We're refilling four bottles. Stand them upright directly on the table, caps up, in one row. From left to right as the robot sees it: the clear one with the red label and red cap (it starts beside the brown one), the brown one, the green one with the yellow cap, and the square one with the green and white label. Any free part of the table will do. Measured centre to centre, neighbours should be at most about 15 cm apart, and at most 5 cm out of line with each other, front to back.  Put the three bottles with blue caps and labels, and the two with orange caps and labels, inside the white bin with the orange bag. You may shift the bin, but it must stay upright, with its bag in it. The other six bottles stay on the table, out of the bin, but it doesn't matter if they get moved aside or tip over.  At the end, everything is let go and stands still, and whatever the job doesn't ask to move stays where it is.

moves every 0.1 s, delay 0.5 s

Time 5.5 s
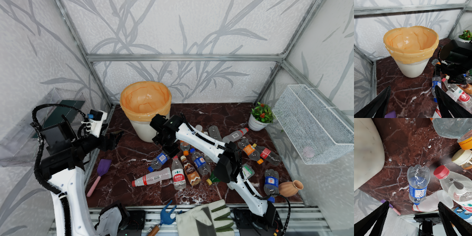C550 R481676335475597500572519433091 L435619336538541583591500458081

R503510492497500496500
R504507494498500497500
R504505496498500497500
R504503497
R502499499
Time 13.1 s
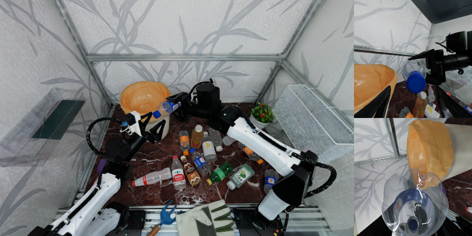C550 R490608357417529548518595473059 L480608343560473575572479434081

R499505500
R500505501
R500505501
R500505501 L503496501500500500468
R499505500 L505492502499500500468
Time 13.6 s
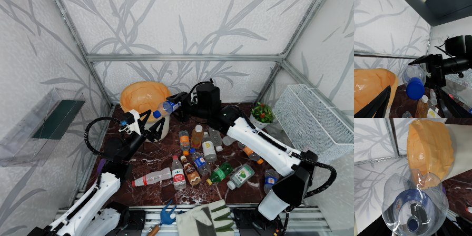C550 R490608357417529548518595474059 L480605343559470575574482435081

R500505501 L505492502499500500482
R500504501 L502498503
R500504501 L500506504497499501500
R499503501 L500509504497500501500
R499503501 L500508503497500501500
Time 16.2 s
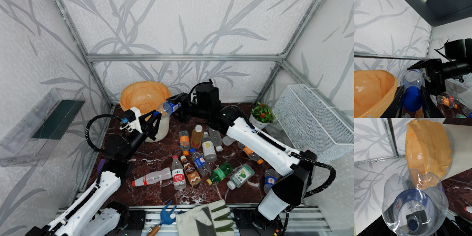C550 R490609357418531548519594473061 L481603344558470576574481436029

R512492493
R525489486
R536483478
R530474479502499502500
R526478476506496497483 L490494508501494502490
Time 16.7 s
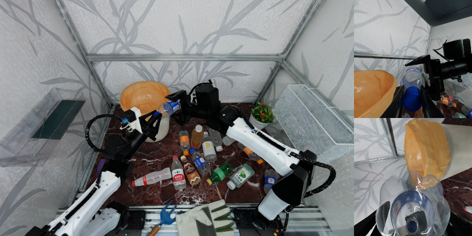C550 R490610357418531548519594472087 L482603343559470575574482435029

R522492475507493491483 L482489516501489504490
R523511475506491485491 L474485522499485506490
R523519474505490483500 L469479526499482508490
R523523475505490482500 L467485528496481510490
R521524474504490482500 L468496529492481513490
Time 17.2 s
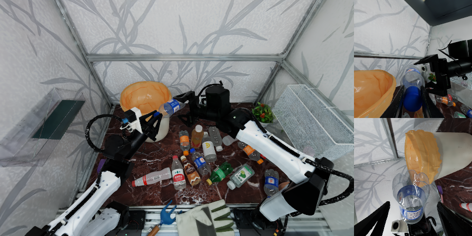C550 R499608354419530550518594473084 L482603343560470575573482434029

R519525474504490483500 L468509529486481514490
R519525475503490483500 L469517528483482516490
R519526476503490484500 L469521527481483516490
R519526477503489484500 L468524526480484516490
R519527477503489484500 L470526525478485515490
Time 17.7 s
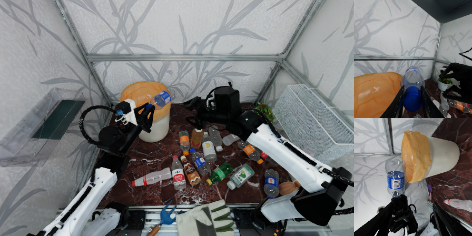C550 R506612348420539545535592481071 L473598350548476584584487448029

R519526477502489485500 L471525524477487515490
R519525477502489485500 L475522524475490513490
R519525477502489485500 L477520524474492512490
R519525477502489485500 L481521525473493509490
R519526477502489485500 L484523525473494507490
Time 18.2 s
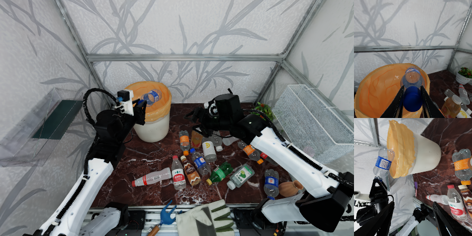C550 R513623342425553539553584488071 L463602360532501595594493468029

R520526479502490485500 L488525527475491508490
R520526479502490484500 L491526527478489509490
R520526480502490484500 L494527526482488512490
R521526480502490484500 L497527524485488513490
R521526480501489484500 L497528522486488512490
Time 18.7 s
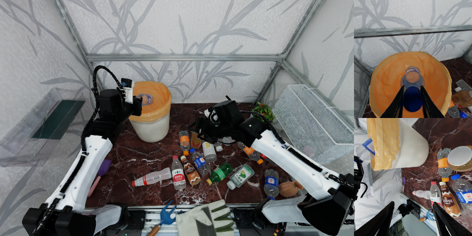C550 R518634336431565531568573497071 L456608372521533592598498479029

R521526480501489484500 L494529520487487511490
R521526480501489484500 L492531516486486507490
R521528480501489484500 L491533513485485503490
R520528479500488484500 L491535508484484499490
R519526479500487484500 L490537504483483496490
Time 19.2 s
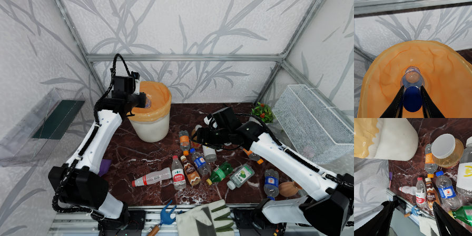C550 R524646331441576525580560506071 L455618385506556583599506489029

R519526479500486483500 L490539498482482494490
R519528480499486483500 L490540495482480493490
R519531480498486482500 L490541490481480494490
R518533481498486481500 L490541487481479494490
R516534482497486481500 L490539484482480496490
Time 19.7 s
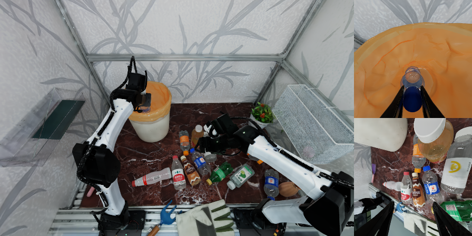C550 R531657327452585520588545517071 L454631392491570570599510502029

R515531483497486483500 L490534483484482498490
R514525486498488485500 L490528484487484500490
R512517488498491489500 L492518489491488501490
R508514490498493491500 L493514491493490502490
R506513491497495493500 L493512492494492502490
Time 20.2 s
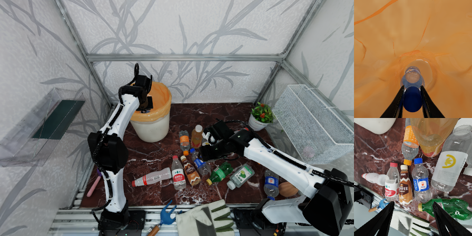C550 R536667322465592516591529531071 L453646392486585551598504521029

R505514491497496494500 L493513492493492503490
R504513491497497495500 L493514492493493503490
R503512492497497495500 L494514493493493503490
R502511493497497496500 L494514492493493503490
R503511493497497496500 L494512492494494503490
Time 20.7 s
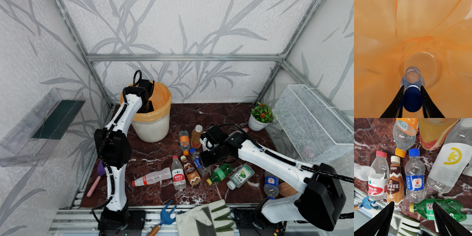C550 R538674320475596513589518541071 L451655387482591538594504535029

R504509492497497496500 L494510493495495503490
R504507492498498496500 L494507495496496503490
R503505492498498496500 L494507495496497504490
R503505492497498497500 L494507495496498504490
R504504492497498497500 L494507496496498504490
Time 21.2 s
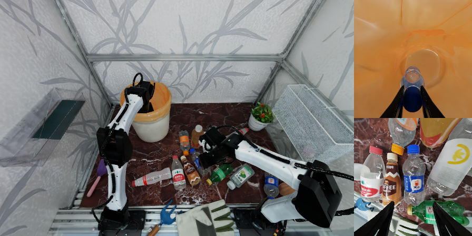C550 R539678320477597512589516543071 L451658386480593531591506541029

R504504492497499497500 L494507496496498504490
R504504492497499497500 L495505497497499503490
R504503493497499497500 L497502498
R504502494497499498500 L498499499
R503501496
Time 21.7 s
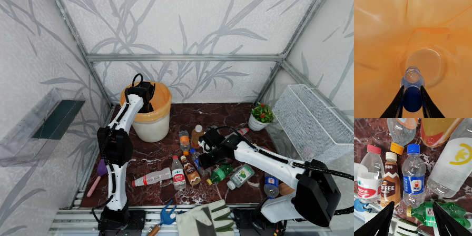C550 R538679320478597512589515544071 L450659385479593530590506543029

R501500498
hold
hold
hold
L501500501500500500516
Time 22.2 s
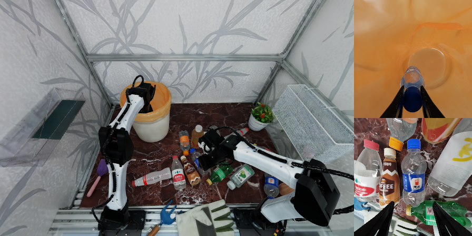C550 R539680318479597510588514545071 L449661384476593527589510544029

L501500500500500500516
L500500500500500500514
hold
hold
hold
R496514502 L503493499500501499500
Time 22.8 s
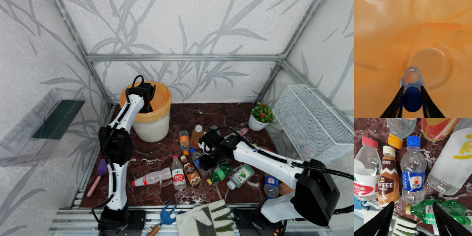C550 R540680318480598509588514545071 L449660384476593527589511544036

R493528503 L505484499501503499500
R491537503 L506479499502504498500
R488541504 L510472503504509497500
R484539508504500502500 L514469505506514495500
R485528509505501503500 L516467507508517495500
R487518509504502503500 L517468506508517495500
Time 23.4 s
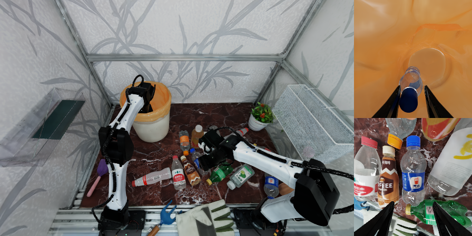C550 R539682318480598509588514545071 L449659384476593527589510544044

R490505509504502503500 L517463506511516495500
R493501508504502503500 L518456506513516495500
R495501506503502502460 L519450505515515494500
R496501504502502501460 L520449503516515494500
R498489501501502501460 L520449500516515494500
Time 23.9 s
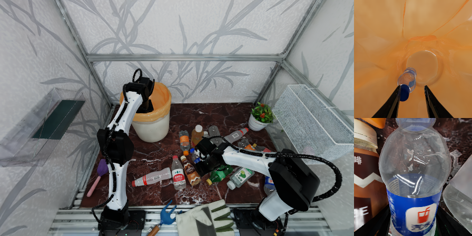C550 R537698317483598505587513547071 L451652387480592533593507535044

R499476500500502501460 L519450498516515494500
R500463499503498502460 L518454494515514493500
R498452500507495504490 L518458492514513493500
R498448500510491506490 L518460490513513492500
R499450500511488505490 L519459489513513492500
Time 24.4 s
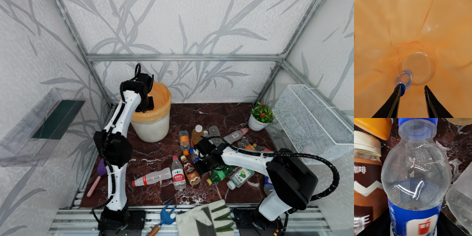C550 R536698319481598508587513547060 L455646388488590541597502523044

R498453503513486504490 L520459487513512492500
R495454506515484503490 L520460486513512492500
R491454512518482504490 L520461485513512491500
R488454517520481504490 L519461484514511491500
R488455520522482504490 L518461484514510490500
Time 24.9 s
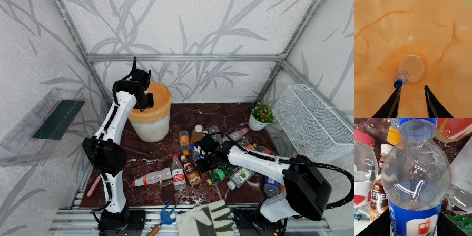C550 R536687318478597512585513551060 L459634385500585553599495509044

R487454522523483504490 L519460484514510490500
R486452525525484505490 L520459484514510489500
R484450527526484506490 L520461483514510489500
R483448529527485506490 L520462482514509489500
R483447530528486507490 L520462482514509489500
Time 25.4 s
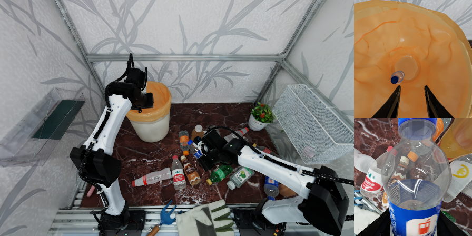C550 R534675321472593522575507566060 L463627380509580559599489500044

R483445532529487507490 L520461482514508488500
R484444532530488507490 L520461482514508487500
R484441532531488507490 L519461481513507486537
R485439532532489507490 L519461481513507485537
R486436531532489507490 L520461480513506485520
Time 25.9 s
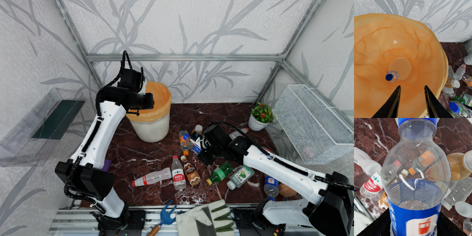C550 R531665327465587536560492579060 L467619373520574565598481492044

R486434531533490507490 L520462480513506485500
R487432530534490507490 L521462480513506484500
R487431529535491507490 L520461480513506484500
R488429527536492507490 L519461479513506483500
R489427526537492507490 L520461479513506482500
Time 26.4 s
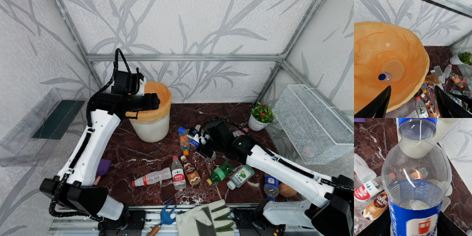C550 R526653337456573552546469583060 L471611366532564570594471484080

R491427524537493506490 L520461479513506482500
R493427523537494506490 L520460479513506481500
R494428520537494505490 L521460478512507480500
R494430519537495505490 L521461478512507480500
R494432517537496504490 L522462477512507479500
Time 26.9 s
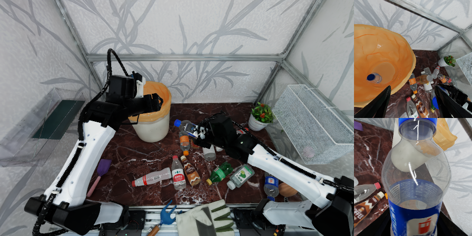C550 R522642346448557564536447576060 L476605360541555573590460480080

R494434516536496504490 L523463477512508478500
R494439515535497503490 L525467478512508477500
R496443513533497502490 L525470481512508478500
R497450508527498503490 L520472485511507482500
R499457504520498504490 L518474491510506486500
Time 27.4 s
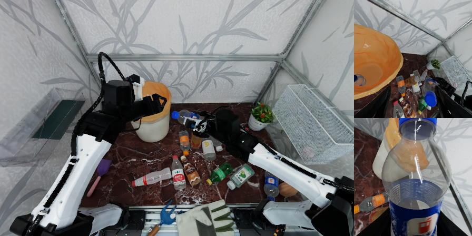C550 R519624355442529576530421553060 L482598353552540575579445474080

R500464501515499505490 L517476494510505488500
R501470500511499505490 L517480495509505490500
R502473500509500505490 L514484496508504492500
R502476500507500505490 L512484497508503493500
R502477500507500505490 L511486498508502494500
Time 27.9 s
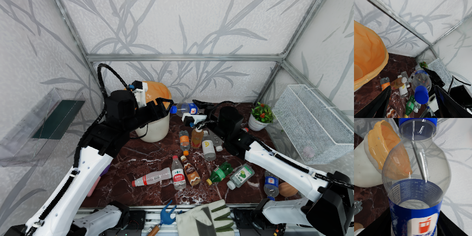C550 R517612360439506579527408528060 L489596348562526574566431469080

R502479500506499504490 L510489499507502494500
R501483500505500503490 L510490500506502495500
R501488499503500502490 L508490501506502495500
R500494499 L506488499506502496500
L504488498506502496500
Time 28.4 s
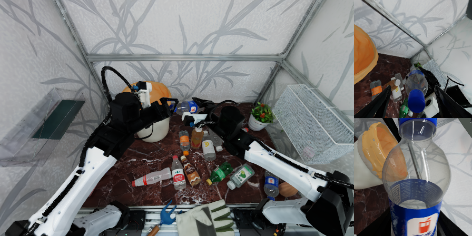C550 R517608361438501579527406522060 L495595348566519573560428465080

L503488497505502497500
L503489497505502497500
L503489497505502497500
L503489497505502497500
L503490497505502497500
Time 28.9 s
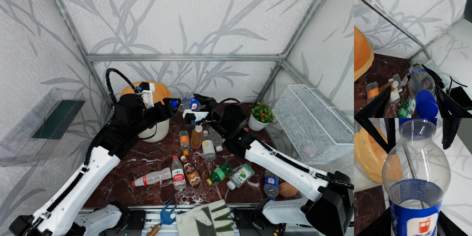C550 R517604361438495579530406518060 L497596349567517573558427464080

L502492497504502498500
L501494497502502499500
L500495496
L500496496
L499496497
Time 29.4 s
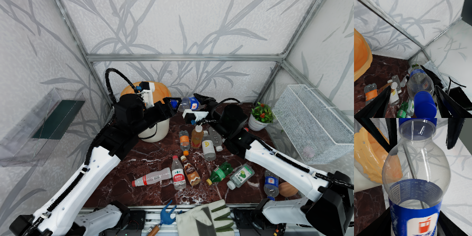C550 R517603361438495579530406517060 L498595349567514573557427463080

L499497497
L499497498
L499497498
L499498499
hold
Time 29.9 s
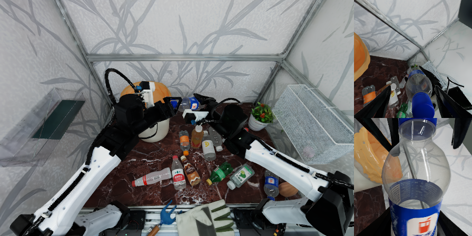C550 R517603361438495579530406517060 L498594349568512573556427461080

hold
hold
hold
L500499497500499500471
L499498494500499500471
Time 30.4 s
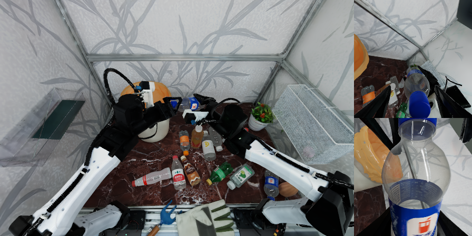C550 R517604361438495579530406518060 L498593348568512572555427460080

L498497492501499500484
L499497491
L499500494
L499505498
L498507502498498501500
L499508503498498501500
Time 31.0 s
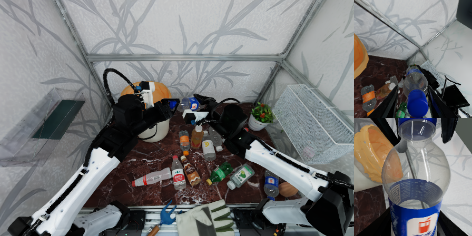C550 R517604361438496579530406518060 L498593347569511572555427459052

L499508503498498501500
L499507503
L499507503
L500507503
L500506502
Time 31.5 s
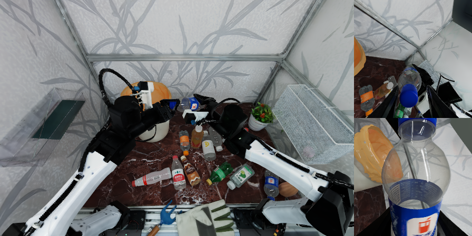C550 R517604361438496579530406518060 L498590344570510571554427458052

L500505501
L501503501
L501502501
hold
hold
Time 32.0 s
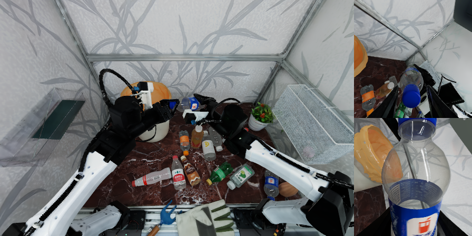C550 R517604361438495579530406518060 L498591345568510572555427459052

L500501501500500500460
L500501501500500500460
L500500501500500500467
L500500501500500500472
L500500501500500500472
L500500501500500500472
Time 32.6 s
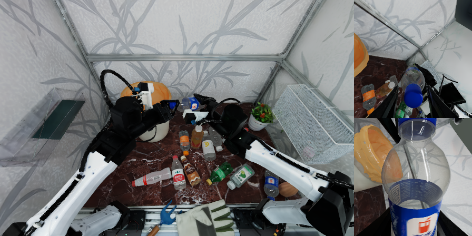C550 R517604361438495579530406518060 L498592345568511572555427459043

R500499500500500501530
R500499500500500501530
R500500500500500501525
hold
hold
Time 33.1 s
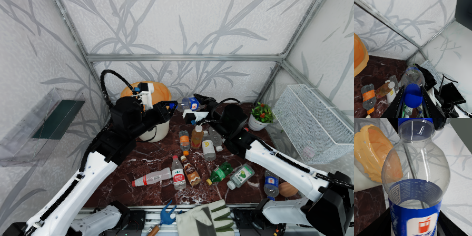C550 R517604361438496579530406518060 L498592345568511572555427459029

hold
R509501488
R519503476
R527506467
R520508474
R519518486492502498500 L490500504506496504490
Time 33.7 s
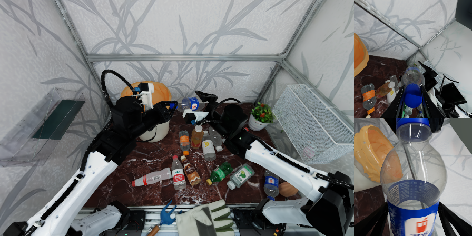C550 R517604361438495579530406518088 L498592345568511572555427460029

R520530495484504497500 L479501509511492508490
R524542499478506495500 L470501511516488512490
R526546499476507495500 L462495512520485513490
R526550501475508495500 L460488509523484514490
R526553503475509495500 L460484509523484515490
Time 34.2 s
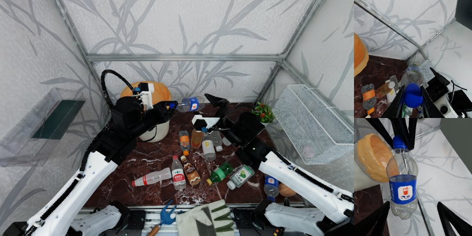C550 R525598351439489578534407513088 L498592345568511572555427460029

R527555504475510495500 L460485509522483516490
R527554503476510495500 L460488510521483517490
R527553502476510495500 L460492509519483519490
R528552502477510495500 L460494508517483521490
R528551501477510496500 L462498508513484522490
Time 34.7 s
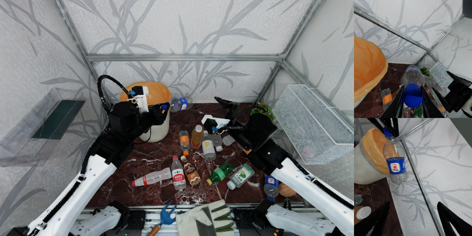C550 R535602348444501583537411526088 L488597349556511582570442459029

R528549500478510496500 L464502508511485524490
R527547499479509497500 L467509510507487523490
R527546499479509497500 L470514513504488522490
R527545498479509497500 L474516517500489519490
R526545497479509497500 L477519521496490516490
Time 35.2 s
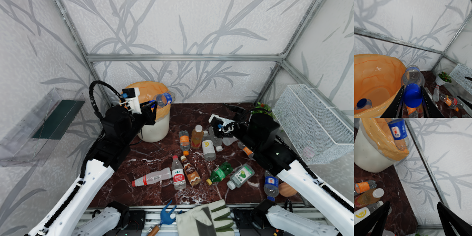C550 R546613350455521587540417540088 L475599354538506592588467465029

R525544497479509497500 L481521525489492512490
R525543497479509498500 L482517526485493508490
R525542498479509498500 L485508525481494506490
R525541498479509498500 L487506522479495504490
R524540498479509499500 L490510520476496505490
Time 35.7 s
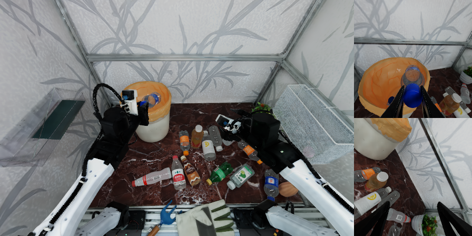C550 R557624350467538587545426549088 L465605359523511597597492477029

R523540497479509499500 L491517518473497506490
R523540496479509499500 L493524519473501507490
R522540495479509500500 L494528519474503507490
R523539494479509500500 L496531519478506506490
R523538494479509500500 L500531518481509505490
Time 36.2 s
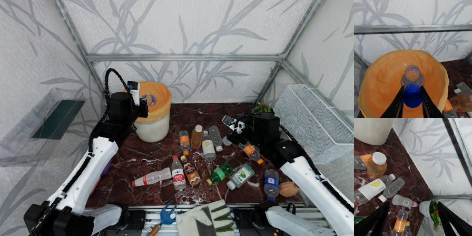C550 R569634350480554582553435555088 L461610371515532593599498485029

R523538493479509500500 L502532516485511505490
R522539493479509501500 L503530516487512505490
R522539492479509501500 L505531512488513507490
R522539492478509501500 L507531510488514508490
R521538491478509502500 L509533503487517509490
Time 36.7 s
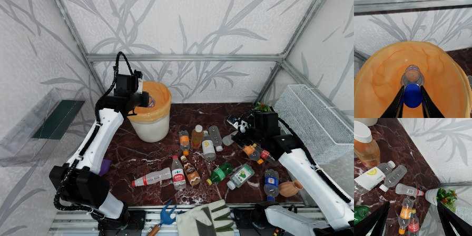C550 R579644351491568573561446558088 L459617384512558581599501485029

R521538491478509502500 L510534499485518509490
R521539489478509502500 L511535492484520508490
R520539489478509502500 L512536487483521507490
R519540488478509503500 L511538481482522506490
R519539488478509503500 L510538479481522505490
